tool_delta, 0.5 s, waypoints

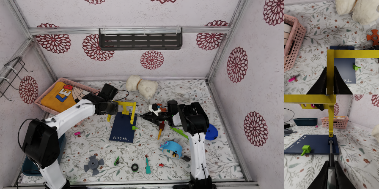R 17 868 554, -98 19 12, 12 -1 99, 14. L -173 754 530, 7 87 49, 99 -1 -12, 12. Camera 900, 0 76 65, 100 0 0

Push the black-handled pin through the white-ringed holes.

R500497504502500500497 L499499502500500500488
